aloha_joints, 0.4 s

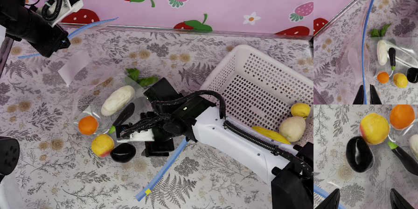R joints 44 107 80 -41 -21 -56, 269 37 103, 2 49 -87, 97 20 14, 69. L joints -4 115 142 -91 16 34, 420 229 311, 40 -29 -87, -66 -75 -5, 8. Camera -17 4 839, 48 0 -88, 5 -100 2
[-0.070, 2.007, 2.478, -1.583, 0.271, 0.592, 0.09, 0.776, 1.864, 1.399, -0.719, -0.369, -0.972, 0.74]

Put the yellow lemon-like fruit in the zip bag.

[-0.070, 2.007, 2.478, -1.583, 0.271, 0.592, 0.00, 0.681, 1.768, 1.415, -0.909, -0.235, -0.714, 0.74]
